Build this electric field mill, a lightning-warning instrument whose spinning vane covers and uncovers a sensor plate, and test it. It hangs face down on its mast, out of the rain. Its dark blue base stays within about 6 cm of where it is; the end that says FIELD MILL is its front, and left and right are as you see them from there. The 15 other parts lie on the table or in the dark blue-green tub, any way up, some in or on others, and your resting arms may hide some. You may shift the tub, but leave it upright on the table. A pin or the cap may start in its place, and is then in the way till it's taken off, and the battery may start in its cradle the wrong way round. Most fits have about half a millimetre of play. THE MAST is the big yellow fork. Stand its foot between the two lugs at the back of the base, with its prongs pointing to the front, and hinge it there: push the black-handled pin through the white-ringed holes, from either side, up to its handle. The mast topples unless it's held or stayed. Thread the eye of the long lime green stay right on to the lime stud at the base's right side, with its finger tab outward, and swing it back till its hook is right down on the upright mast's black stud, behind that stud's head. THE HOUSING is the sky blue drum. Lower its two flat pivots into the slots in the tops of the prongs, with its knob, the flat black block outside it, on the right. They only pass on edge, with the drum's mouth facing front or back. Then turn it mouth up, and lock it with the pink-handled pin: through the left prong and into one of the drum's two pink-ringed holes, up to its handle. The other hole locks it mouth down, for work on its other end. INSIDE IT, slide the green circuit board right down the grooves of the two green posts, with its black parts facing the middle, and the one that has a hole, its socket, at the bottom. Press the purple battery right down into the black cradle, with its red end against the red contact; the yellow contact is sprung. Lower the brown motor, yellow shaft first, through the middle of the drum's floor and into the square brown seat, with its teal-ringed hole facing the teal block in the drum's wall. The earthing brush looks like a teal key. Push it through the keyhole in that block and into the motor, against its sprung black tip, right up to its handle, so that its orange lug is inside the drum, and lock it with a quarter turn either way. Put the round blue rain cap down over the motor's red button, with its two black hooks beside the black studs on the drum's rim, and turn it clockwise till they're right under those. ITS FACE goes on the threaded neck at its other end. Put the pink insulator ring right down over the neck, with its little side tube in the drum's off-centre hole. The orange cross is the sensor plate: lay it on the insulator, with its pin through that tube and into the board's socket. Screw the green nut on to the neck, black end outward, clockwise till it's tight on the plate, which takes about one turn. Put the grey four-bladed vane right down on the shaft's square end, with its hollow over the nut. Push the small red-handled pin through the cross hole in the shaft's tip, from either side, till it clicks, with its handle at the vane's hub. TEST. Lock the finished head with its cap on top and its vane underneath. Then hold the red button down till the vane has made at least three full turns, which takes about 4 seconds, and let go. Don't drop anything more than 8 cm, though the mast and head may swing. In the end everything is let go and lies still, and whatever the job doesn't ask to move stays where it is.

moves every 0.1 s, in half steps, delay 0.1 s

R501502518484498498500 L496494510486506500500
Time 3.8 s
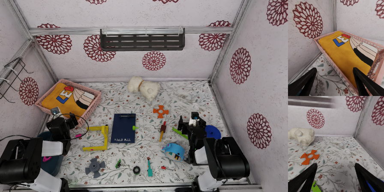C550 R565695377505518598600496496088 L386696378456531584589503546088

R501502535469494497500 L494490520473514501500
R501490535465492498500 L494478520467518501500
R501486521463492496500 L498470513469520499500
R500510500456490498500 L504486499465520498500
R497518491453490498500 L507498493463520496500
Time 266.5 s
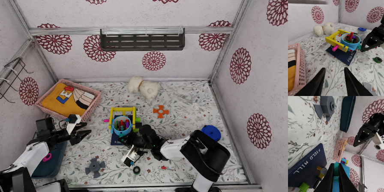C550 R469698342410534526464407496009 L430686353574538556560501420045

R490446507512494555491
R493454507512496544491
R496462507509496533491
R496470507509496527491
R497476506509498521491
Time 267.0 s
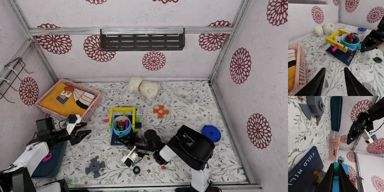C550 R468698342405518525481402497009 L430686353574538556560501420045

R498484504508498520491
R500490503507498516491
R500492503507498516491
R501490504505498511491
R501490504505498511491
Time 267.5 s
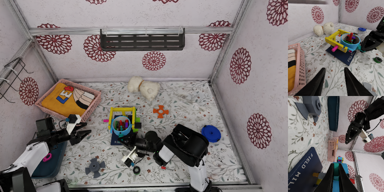C550 R468698342404513525486401496009 L430686353574538556560501420045

R501490504505498509491
R501490504505498509491
R501490504505498509491
R500490503504500507491
R500490503504500507491
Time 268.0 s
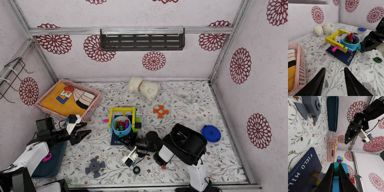C550 R468698342404511524488401496009 L430686353574538556560501420045

R500490503504500504491
R500490503
R500490503
R499492501
R499492501
R499492501
R499492501
R499492501
R499492501
R499492501
R499492501
R499492501
R499492501
R499492501
R499494501
R499494501
R499494501
R499494501
R499494501
R499496501
R499494501
R499496501
R499496501
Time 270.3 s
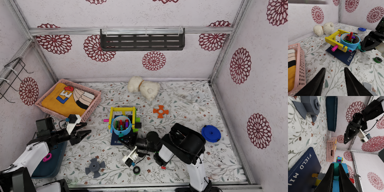C550 R468697343403509524489401495009 L430686353574538556560501420045

R499496501
R500496500501500501521
R500496500500500500521
R500500500499500501517
R500514492493498496500
R502520490492498494500
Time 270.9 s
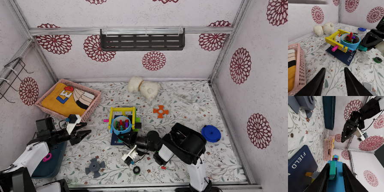C550 R468694344404506526492401491029 L430686353574538556560501420045

R502520490492498494500
R502520490493498496500
R500518492493498496500
R502516493493498496500
R502516493493498496500
R503516494493498496500
R503512494494498497500
R502510496
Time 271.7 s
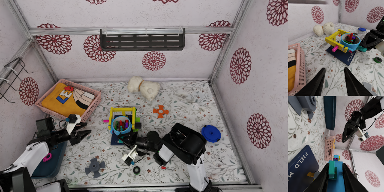C550 R468696344404507526491401493029 L430686353574538556560501420045

R500508497
R500508497
R500506500
R499506499
R499504499
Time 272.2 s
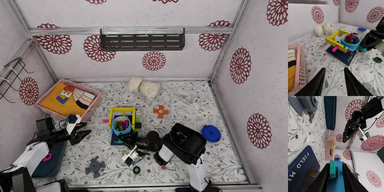C550 R468696344404508526490401494029 L430686353574538556560501420045

hold
hold
R521502505
R542502509
R565498510490506498515
R573484510482512498515
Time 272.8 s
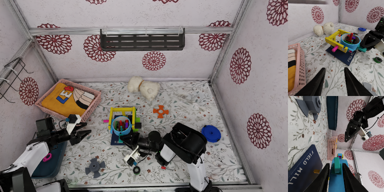C550 R474700345405512527487401498036 L430686353574538556560501420045

R551466498479512501509
R528464492476510501500
R514476489472510499500
R513488490468514495500
R516496488466516494500
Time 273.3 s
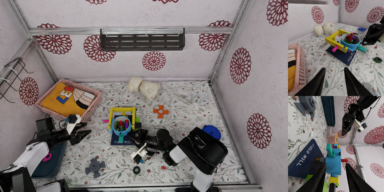C550 R481691344406514532489401511044 L430686353574538556560501420045

R519498485468516492500
R524504485468518492500
R527504485468520492500
R539500474462524492500
R549494464458526493500
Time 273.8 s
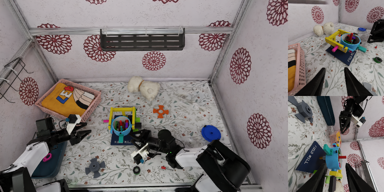C550 R485687340409521537490405529044 L430686353574538556560501420045

R557492467456530498500
R557502479456530498500
R555524503452534493500
R553536521451536492500
R552538539452538493500
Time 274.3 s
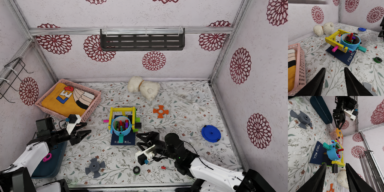C550 R494683335415529545497414550044 L430686353574538556560501420045

R548522551456538498500
R544504557463538502500
R540498556465538504500
R543502553465538504500
R546506550463538505500
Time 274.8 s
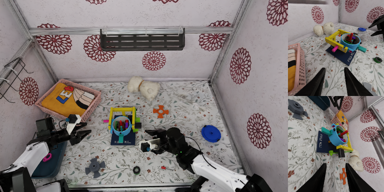C550 R504688345428543555511430570044 L430686353574538556560501420045

R549506548463538505500
R547506546465538506500
R549504542466538505500
R550502541467540506500
R553502538467540506500
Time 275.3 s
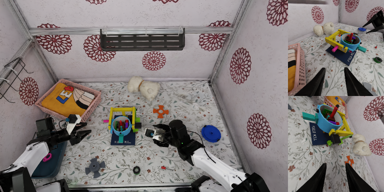C550 R514690354441555559531447579044 L430686353574538556560501420045

R554502536469540508500
R556502532469540508500
R556500529469540508500
R556500527469540508500
R557500525470542509500
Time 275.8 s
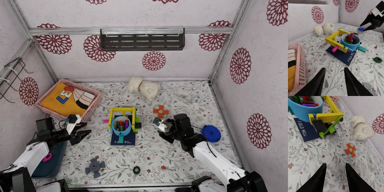C550 R525692360453564561553466577044 L430686353574538556560501420045

R558502520470542509500
R559502515472542508500
R559498515472542508500
R559496513473542509500
R559496510473542509500
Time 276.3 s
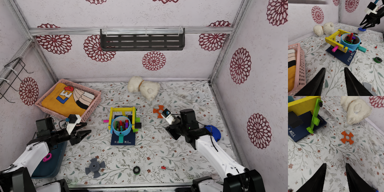C550 R536693363465573558574483565044 L430686353574538556560501420045

R561498506473542509500
R559498504473542509500
R559498501473544509500
R558498497473544509500
R558496494473544509500
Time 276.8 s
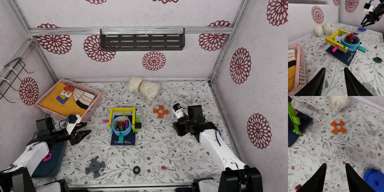C550 R548694363475581553590498544044 L430686353574538556560501420045

R558496491473544509500
R558494491474544508500
R557494487476544509500
R557494484476544509500
R554494481476544509500
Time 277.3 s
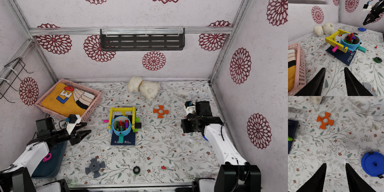C550 R559694362484587546598510516044 L430686353574538556560501420045

R553494480474544508500
R551492478474544508500
R553492477476544509500
R553490474476544509500
R550490471476544509500
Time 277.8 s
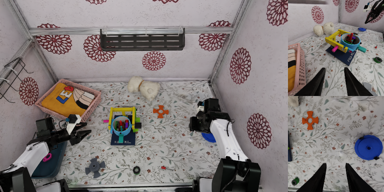C550 R570693358489592537597517486044 L430686353574538556560501420045

R546490475476544509500
R544492477476546509500
R544496485474546508500
R543496492476548507500
R541502505477548505500
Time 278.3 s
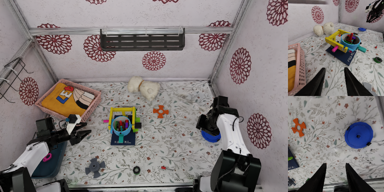C550 R578692356492596527588520456044 L430686353574538556560501420045

R541506516476548504500
R536518529476548501500
R533526540476548501500
R532534545476548498500
R532538547475548497500
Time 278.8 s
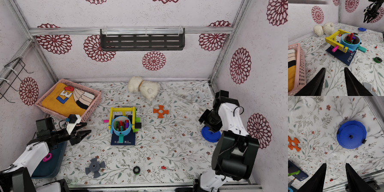C550 R584697363494599515570515430044 L430686353574538556560501420045

R523526530482534495500
R516524526486526494500
R514520523489518494500
R515520533492516494500
R514522529492512494500
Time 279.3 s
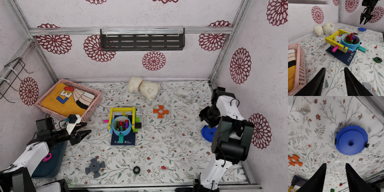C550 R588703370497600508555509417044 L430686353574538556560501420045

R512520519492510494500
R513518510492506494500
R513516507494504494500
R513516505494502494500
R513518505494500494500
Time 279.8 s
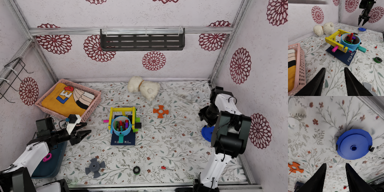C550 R589707372497600506551506414044 L430686353574538556560501420045

R514520503493500496500
R513520502493500496500
R511512500493500496500
R511506500493500496500
R510504499494500494500
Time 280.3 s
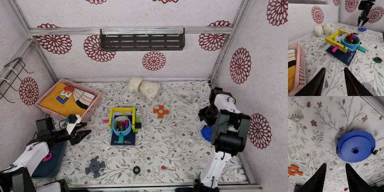C550 R589709372497600504550505414044 L430686353574538556560501420045

R510502499496500496500
R510502499496498496500
R509502497
R504502499
hold
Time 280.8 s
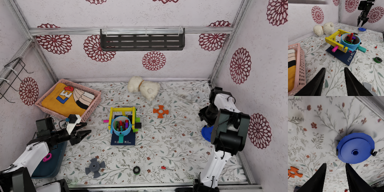C550 R590710373499600504550504414044 L430686353574538556560501420045

hold
hold
hold
R507512502497498500477
R515522505497498500477
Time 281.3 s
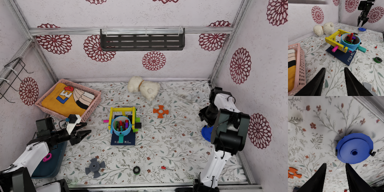C550 R590710373500600503551503414035 L430686353574538556560501420045

R517526506499498499487
R517526506
R513520507501498499500
R508520506
R506518503
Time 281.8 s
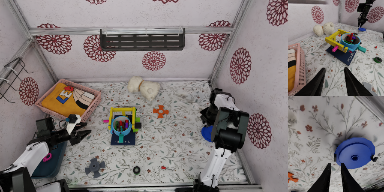C550 R592714374500600501552501415022 L430686353574538556560501420045

R506518503
R504518502
R504520499
R502522496
R502520493
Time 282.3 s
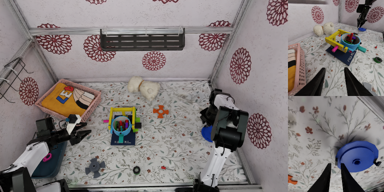C550 R593716375500600502552501415022 L430686353574538556560501420045

R500518492
R500516492
R500514492
R502510493
R502506496
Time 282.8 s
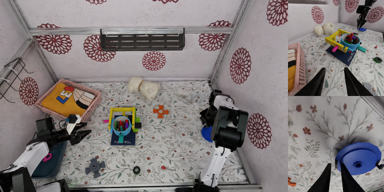C550 R593718374500600501552501415022 L430686353574538556560501420045

hold
hold
hold
hold
R497500503501500499478
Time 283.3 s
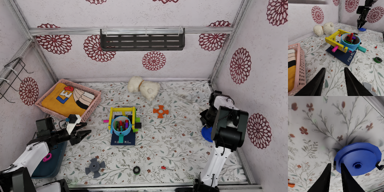C550 R593718373500600501552501415022 L430686353574538556560501420045

R494500506501500499478
R494500506501500499492
R497500503
R500500503
R499500501
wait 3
R497470506 L513488505492506494510
R497440508506500500495 L527476508483512488510
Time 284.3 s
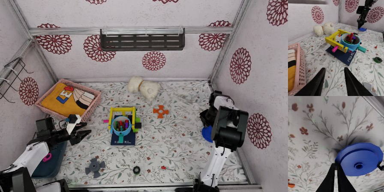C550 R593718374500600501552501415005 L431686353574539555560500420049

R497430511506500500495 L528472509480512485505
R485434528517498500495 L528470506479512484500
R472444540525498501495 L528474501475512483500
R461452552531496501495 L533474499472512482500
R453456561537496504495 L534472501472512482500
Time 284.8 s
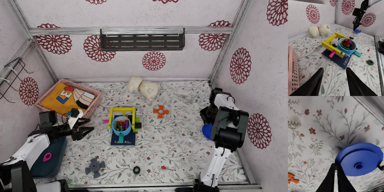C550 R591713377500600506553505416005 L435681356580539545553488416054

R453460564538496505495 L534472498472512482500
R455460563539498506495 L534470498472512482500
R453456564539498506495 L534470498471514484500
R452454565542496507495 L533470496471514484500
R442446575548494509495 L538466497465516481500
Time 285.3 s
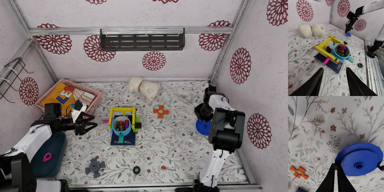C550 R583713385498598521556518419005 L441675358586538533545473415054

R432442579552492511495 L544462494461516479500
R435438579551492512495 L544464494462516481500
R429430579553490512495 L544460491459516481500
R425424578556490515495 L547460491457516481500
R431424569552490514495 L543462490459514484500
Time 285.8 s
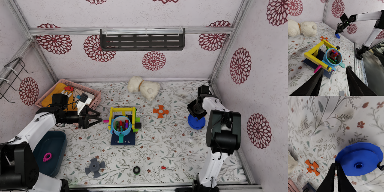C550 R572711394492591540559537428005 L449668359592535517533454417054

R422416566552488517495 L545462490456514484500
R418410565553486518495 L547458488455514485500
R425414555551488518495 L541464491459514486500
R420408552552486519495 L544462491459514486500
R416402548553484521495 L545462490456514486500
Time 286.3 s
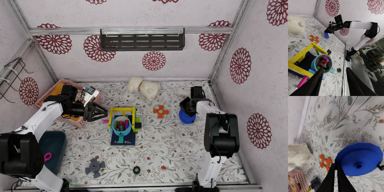C550 R559706401482581556560554441005 L458661360595531503522438425054

R423402544549484519495 L543464490461512488500
R416396539550482521495 L547462500465512489500
R412390535552482522495 L549462511468510489500
R419394528550482521495 L546466519475508491500
R415388521549480522495 L547480500476508492500
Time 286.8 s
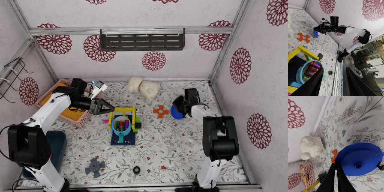C550 R545701403470568567559568457005 L468654362596526490513426434054

R415382518552478525495 L546492481479508495500
R420384515549480522495 L543498475482508495500
R415380507550478524495 L529500481487506495500
R414376500552476525495 L510492490493502496500
R421380496549478525495 L500484494
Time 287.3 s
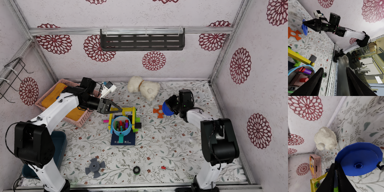C550 R532693403457553573555579475005 L475655360596525484511420441054

R420376488549476525495 L499486493
R418370484550474527495 L499486493
R423374480548474526495 L499486493
R423372472548474526495 L499488493
R423370463549472528495 L497492494
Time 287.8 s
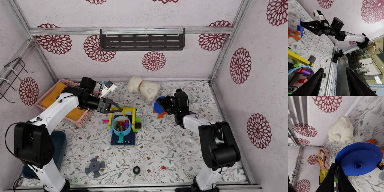C550 R519685399443537573548587494005 L475654359596523484509419442054

R430374462548474526495 L499496496
R430372453548472526495
R433370448549470528495
R439374445546472528495
R439372436546470528495
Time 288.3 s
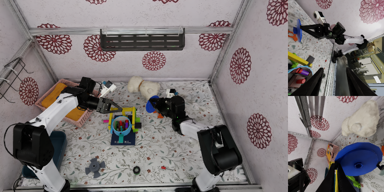C550 R508676391430520569538592512005 L475653359596522483509419442054

R441372429546470528495
R448376428545470526495
R451376423546470528495
R455378416546470528495
R458384413543470528495
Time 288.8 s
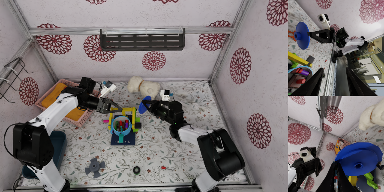C550 R499667380420503560525592529005 L475653359596522483509419442054

R461384407543468528495
R465386403545468529495
R472392405543470528495
R476398406541472525495
R483402411538474525495
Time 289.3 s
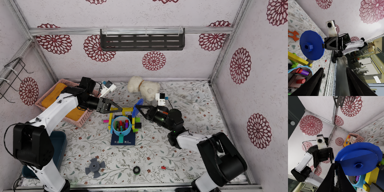C550 R492660366412488546510590543005 L475653359596522483509419442054

R488410418535476522495
R492418428532480519495
R494428439528482518495
R497432445527486516495
R498438449524486516495
